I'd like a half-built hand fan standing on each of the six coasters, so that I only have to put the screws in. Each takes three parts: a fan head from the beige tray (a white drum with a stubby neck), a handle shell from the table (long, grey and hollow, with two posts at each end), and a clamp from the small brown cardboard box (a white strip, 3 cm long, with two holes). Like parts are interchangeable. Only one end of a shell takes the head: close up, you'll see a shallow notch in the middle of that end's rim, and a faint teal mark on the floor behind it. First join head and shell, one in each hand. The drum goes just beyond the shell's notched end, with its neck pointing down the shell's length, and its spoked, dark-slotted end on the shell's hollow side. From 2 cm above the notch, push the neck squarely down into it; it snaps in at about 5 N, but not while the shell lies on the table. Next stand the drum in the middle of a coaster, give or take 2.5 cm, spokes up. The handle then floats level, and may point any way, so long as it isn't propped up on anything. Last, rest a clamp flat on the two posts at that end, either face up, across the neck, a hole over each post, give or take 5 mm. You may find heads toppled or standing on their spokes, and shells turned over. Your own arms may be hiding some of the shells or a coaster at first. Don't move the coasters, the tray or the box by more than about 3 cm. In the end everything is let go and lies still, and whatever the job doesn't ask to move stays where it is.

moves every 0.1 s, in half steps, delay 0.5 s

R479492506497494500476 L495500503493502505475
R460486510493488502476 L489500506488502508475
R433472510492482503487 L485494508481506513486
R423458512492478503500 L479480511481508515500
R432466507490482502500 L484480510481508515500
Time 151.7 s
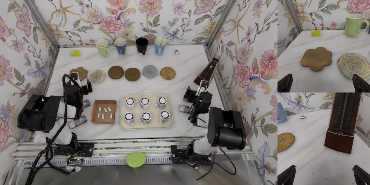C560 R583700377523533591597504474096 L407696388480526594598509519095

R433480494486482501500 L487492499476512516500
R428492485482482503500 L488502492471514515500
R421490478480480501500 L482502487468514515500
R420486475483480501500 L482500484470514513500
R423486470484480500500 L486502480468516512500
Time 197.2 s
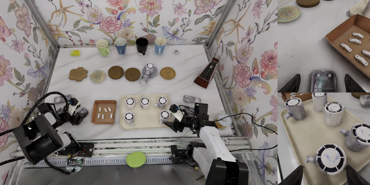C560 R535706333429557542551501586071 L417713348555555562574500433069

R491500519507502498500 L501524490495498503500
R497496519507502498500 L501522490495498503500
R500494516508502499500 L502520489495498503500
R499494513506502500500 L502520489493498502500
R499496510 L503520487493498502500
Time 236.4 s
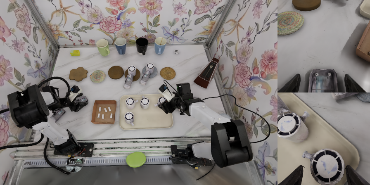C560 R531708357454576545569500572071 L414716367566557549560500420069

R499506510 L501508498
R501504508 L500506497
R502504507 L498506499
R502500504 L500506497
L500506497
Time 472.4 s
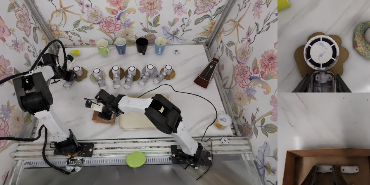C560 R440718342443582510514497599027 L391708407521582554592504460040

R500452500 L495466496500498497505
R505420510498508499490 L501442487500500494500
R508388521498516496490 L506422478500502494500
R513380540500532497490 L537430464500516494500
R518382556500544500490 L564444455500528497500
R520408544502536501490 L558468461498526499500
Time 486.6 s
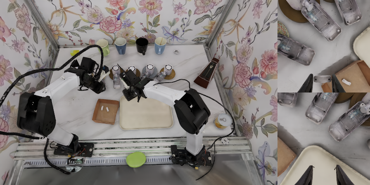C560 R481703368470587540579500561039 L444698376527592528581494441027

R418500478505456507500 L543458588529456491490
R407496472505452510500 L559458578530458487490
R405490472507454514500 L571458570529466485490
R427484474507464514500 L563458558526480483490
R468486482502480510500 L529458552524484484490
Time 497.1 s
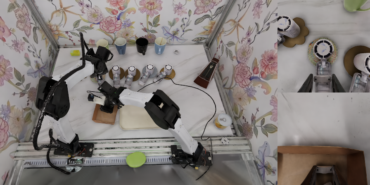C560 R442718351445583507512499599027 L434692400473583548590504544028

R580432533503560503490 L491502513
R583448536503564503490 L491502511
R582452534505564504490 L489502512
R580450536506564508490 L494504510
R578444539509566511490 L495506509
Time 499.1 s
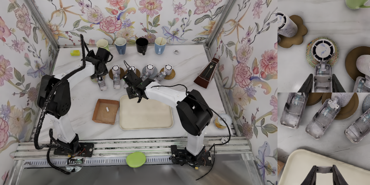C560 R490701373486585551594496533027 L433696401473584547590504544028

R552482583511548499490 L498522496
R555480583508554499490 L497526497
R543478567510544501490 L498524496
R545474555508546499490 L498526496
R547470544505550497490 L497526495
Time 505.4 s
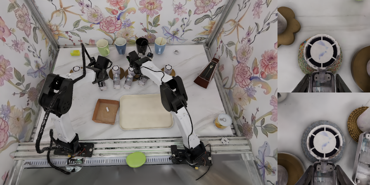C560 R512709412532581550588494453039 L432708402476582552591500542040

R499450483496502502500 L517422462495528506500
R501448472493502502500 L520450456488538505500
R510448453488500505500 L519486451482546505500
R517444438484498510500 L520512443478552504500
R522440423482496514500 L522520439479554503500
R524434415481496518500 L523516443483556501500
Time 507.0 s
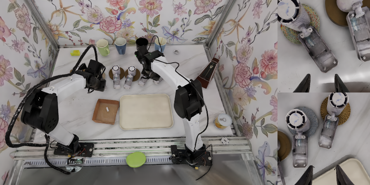C560 R521691390525591534588493453039 L438703380503592539598506479036

R516490403482496521500 L533500447506558487500
R516494403482496521500 L533498447509558484500
R518496401482496521500 L532496448510558482500
R515498407484496521500 L534494452513556482500
R508496427487496518500 L529492467510544485500
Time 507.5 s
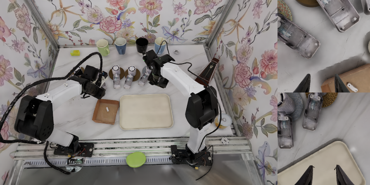C560 R527688374517595525588496453039 L441706370517593532585502448036

R503498436488496516500 L529492470510540485500
R502500443490496515500 L527490473510534485500
R503504442490494515500 L524492470510532485500
R504500447491496513500 L521492473509528487500
R501498453494496513500 L520490480509524487500
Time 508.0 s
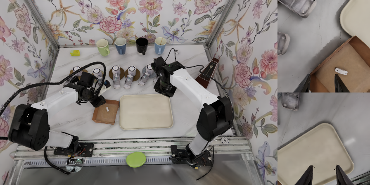C560 R532688359510598516588498453039 L445707360533591526565498424036

R500498457492496512500 L519492482508522488500
R499500459492496512500 L517492483508520488500
R499500462494496510500 L517490483506518487500
R500500460494496510500 L517492483506518487500
R499500462494496510500 L518490486506516487500
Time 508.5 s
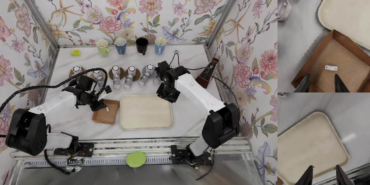C560 R534689351506599512588500453039 L447708355541588522550499413036

R499498467495496509500 L515492489505512488500
R498498472495496509500 L514490493504508490500
R497498476495496509500 L514490496502506491500
R497498476496496507500 L513490498502504491500
R497498476496496507500 L511490496502504491500
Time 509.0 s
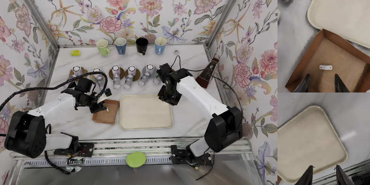C560 R534689348504599509588501453039 L448708352546587520541499409036

R497498476496496507500 L510492498502504494500
R496496480496496507500 L507494498
R496498489498496506500 L504498498
R497500495
hold
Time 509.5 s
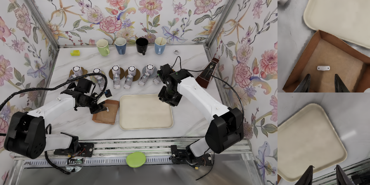C560 R535689346503600509588501453039 L449708351548585519538499408036

hold
hold
hold
L502516504503498500509
L505530510503496500509
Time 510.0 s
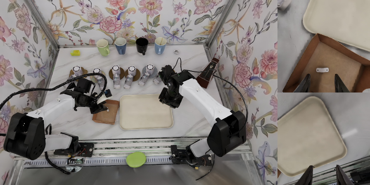C560 R534689344500600507589504454039 L450707351551584519537499407036

L503530508503496500505
L505530510
L501528511
L501530508
L499530504
L499524504
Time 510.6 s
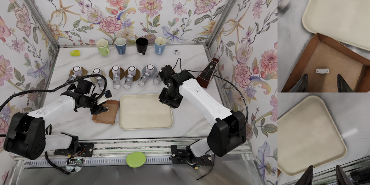C560 R534689344499600507589504455039 L450709351551584520537500407045

L499522504
L499522502496496502500
L497526497495496503500
L495524496493496502500
L497520497495496503500
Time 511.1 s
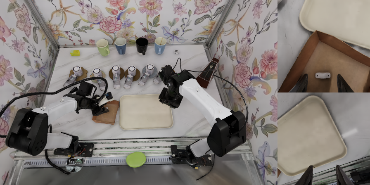C560 R534689344499600507589504455039 L451713351552583522537501407045

L497514500495496503500
L497510500496496502500
L496510499495496503500
L496510499495496503500
L497510500496496502500
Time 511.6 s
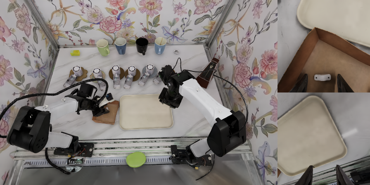C560 R534689344499600507589504455039 L451716351551583521537501407045

L497506500
hold
hold
hold
hold
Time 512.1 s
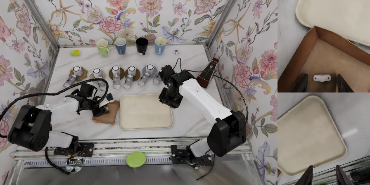C560 R534689344499600507589504455039 L451717351551583520537500407045

L498502499500500503460
L498502499499500502460
L500502497499500502473
L500500497500500500473
L500500497500500500473
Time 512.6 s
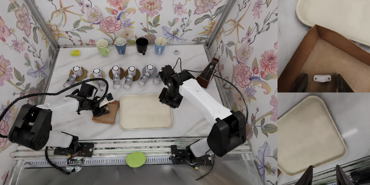C560 R534689344499600507589504455039 L451717351551584521538499408045

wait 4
L500478500
L502454501
L501422514496494502490
L504394532497488503490
L502406552495474506490
L499434555488462511490
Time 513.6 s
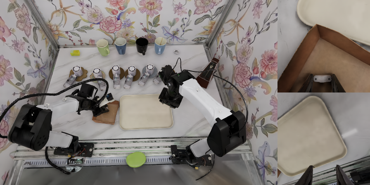C560 R534689344499600507589504455039 L451717351550584521539500408027

L497466558484452512490
L494482567482448514490
L495484575488444514490
L497480582492442512490
L501478586498440509490
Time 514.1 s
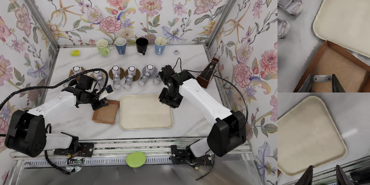C560 R534689344499600507589504455039 L452703357547585524545501410027

L503478588501440508490
L504478586502440507490
L506476587505440507490
L506476587507440504490
L505478585510440504490
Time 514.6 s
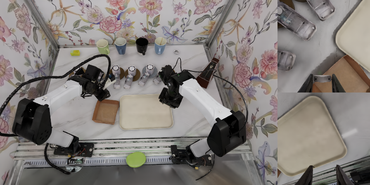C560 R534689344499600507589504455039 L452700368532591528569498427027

L505480582511438502490
L508480582513438501490
L509478580516440500490
L511478579517440499490
L509484577520440499490
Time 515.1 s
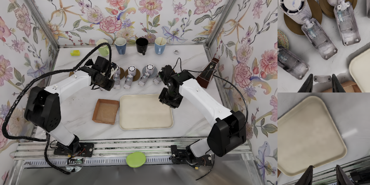C560 R534689344499600507589504455039 L455697382517591536589502454027

L509490572521444497490
L502492555517456499490
L496504544514468499490
L494506540511480499490
L495512536511486499490
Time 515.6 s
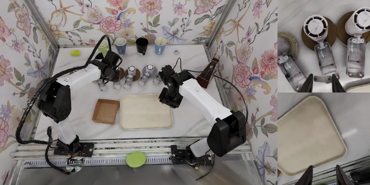C560 R534689344499600507589504455039 L459695395503589546599504486027

L498514533510490501490
L499512531510492501490
L496516529509492502490
L495520527507494501490
L494522524506494502490
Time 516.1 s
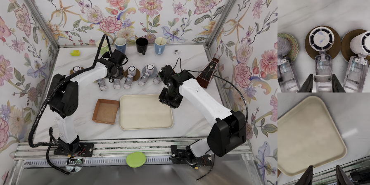C560 R534689344499600507589504455039 L460698400494587550600503506027

L493520520506494502490
L494514519505496504490
L493510517505496504490
L493506517505496504490
L493506517505496504490
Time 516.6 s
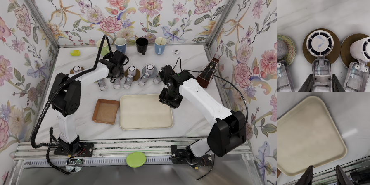C560 R534689344499600507589504455039 L461700402494585552600502509028

L494506516505496504490
L494504516505496504490
L495498512
L496492510
L499490507
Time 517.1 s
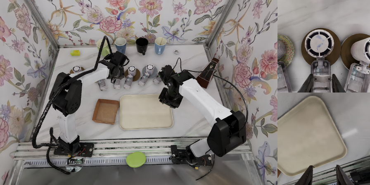C560 R534689344499600507589504455039 L461701403494585552600502509028

L500490506
L502492504
L502494504
hold
hold
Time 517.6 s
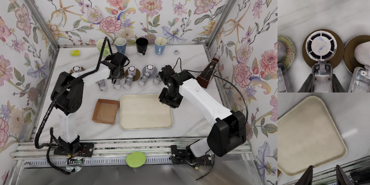C560 R534689344499600507589504455039 L460703404491585553599504510028

hold
hold
hold
L500508500501500498490
L499514504503500497490
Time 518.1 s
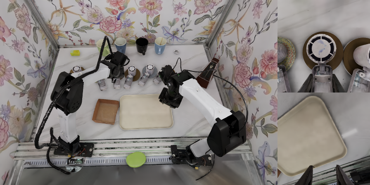C560 R534689344499600507589504455039 L460702405491584554599503511028

L499518504505500497490
L496526502505500497490
L494532498
L496526499504502498490
L497520500
L498522499
L498518496
L497516495
L497518492
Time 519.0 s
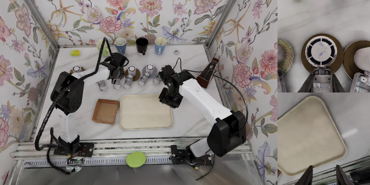C560 R534689344499600507589504455039 L460704406493582557599501512028

L495520490
L495520490
L495520490
L495516490
L498510493
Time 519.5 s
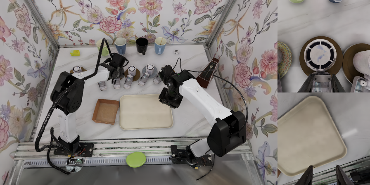C560 R534689344499600507589504455039 L461704408494580559599499512028

L501506496
hold
hold
hold
hold
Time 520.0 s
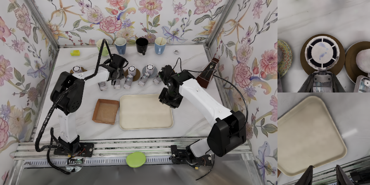C560 R534689344499600507589504455039 L460706407493581558599500512028

L501504498
hold
hold
hold
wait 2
L500500500501498498514
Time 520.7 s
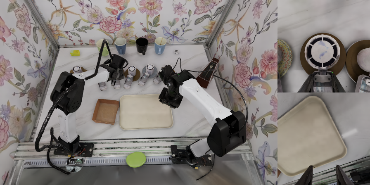C560 R534689344499600507589504455039 L460707407493581558599500511028

L500498500501498498513
L500500500500498500512
hold
hold
hold
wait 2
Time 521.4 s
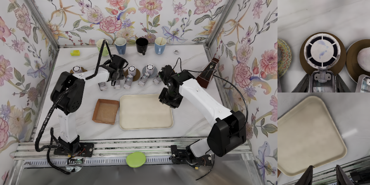C560 R534689344499600507589504455039 L460707406494581558599500511040

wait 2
L500496500
L500496500
L500494503
L500494503
L500494503
hold
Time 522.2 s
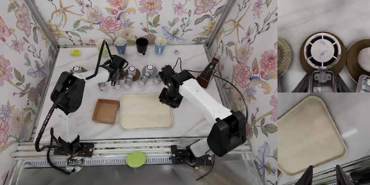C560 R534689344499600507589504455039 L460707406493581558599500511040

hold
hold
L501480496
L502458491502500501500
L497430476497502503500
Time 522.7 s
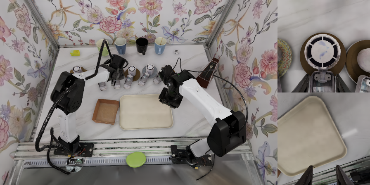C560 R534689344499600507589504455039 L460707407493581558599500512040

L492408458496502505500
L476410436489502501500
L462424422481502497500
L456450414474502496500
L454476404467504495500
L452492397463504494500
L453500392461504493500
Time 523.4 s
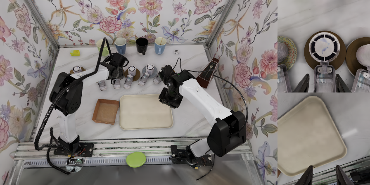C560 R534689344499600507589504455039 L459701403491583555599503511040

L457498388461504493500
L460496388463502491500
L463494388464502490500
L464494386464502490500
L467494392465500488500
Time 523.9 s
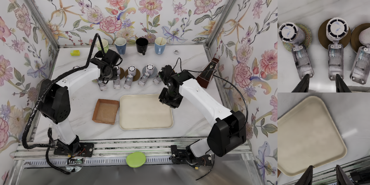C560 R534689344499600507589504455039 L452692390492590544599504511040

L472494398467500489500
L477496411471502491500
L484498422475502492500
L486498431478502491500
L489498440483500493500
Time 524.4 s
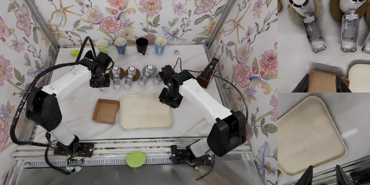C560 R534689344499600507589504455039 L444690374495596526599502511040

L488496447485500492500
L490498451487502494500
L491496455487502494500
L491498455487502494500
L491498455487500494500
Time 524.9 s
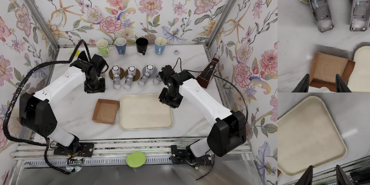C560 R534689344499600507589504455039 L441689363498599513599500512040

L493498459490502494500
L495498466491502495500
L497498470494502495500
L497500473494502495500
L497500476494502495500
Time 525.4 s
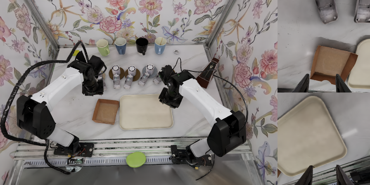C560 R534689344499600507589504455039 L440688358499600508599500513040

L497500476494502495500
L497498482
L501498487
L501500493
hold
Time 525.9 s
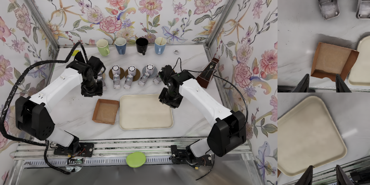C560 R534689344499600507589504455039 L439688356500600506599499513040

hold
hold
hold
hold
hold
